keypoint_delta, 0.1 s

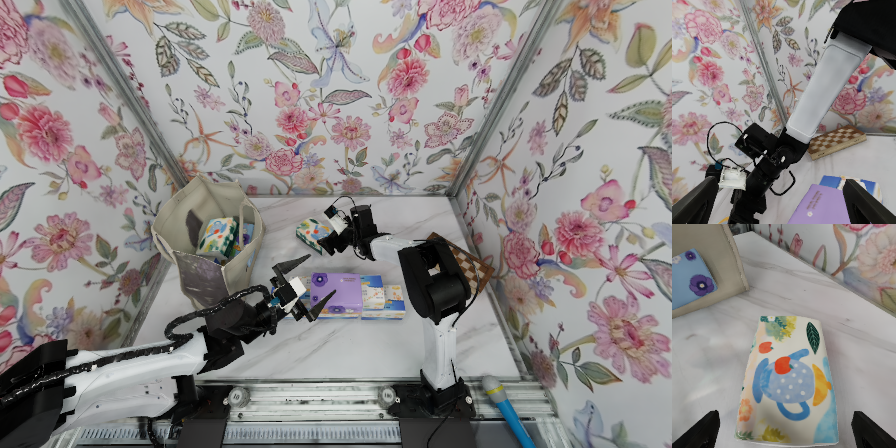R -27 704 537, -68 52 51, 61 2 80, 94. L -41 504 266, 80 -16 58, 59 35 -73, 94. Camera 793, 0 77 64, 100 0 0

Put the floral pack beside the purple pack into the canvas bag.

R500500500497500496503500504 L482458530505473480509560511
